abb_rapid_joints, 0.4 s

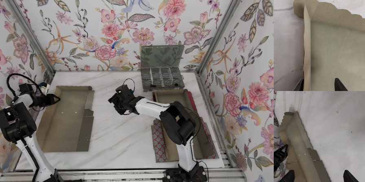R joints 38 115 78 -7 -9 81, 408 44 103, 46 56 -69, -44 -53 -72, 69. L joints 23 136 101 -32 36 13, 522 424 33, 52 -41 -75, -9 -90 43, 42. Camera -108 -28 900, 60 -8 -79, -11 -99 2
T_ROB_R: MoveAbsJ [38.3,115.1,77.9,-6.6,-8.9,80.9], vmax, fine, tool0;
T_ROB_R: g_MoveTo 69.3;
T_ROB_L: MoveAbsJ [23.2,136.1,101.0,-32.0,35.8,13.3], vmax, fine, tool0;
T_ROB_L: g_MoveTo 42.0;

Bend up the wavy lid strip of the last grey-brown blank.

T_ROB_R: g_MoveTo 69.8;
T_ROB_L: MoveAbsJ [22.8,137.5,102.8,-33.7,35.7,16.1], vmax, fine, tool0;
T_ROB_L: g_MoveTo 31.5;
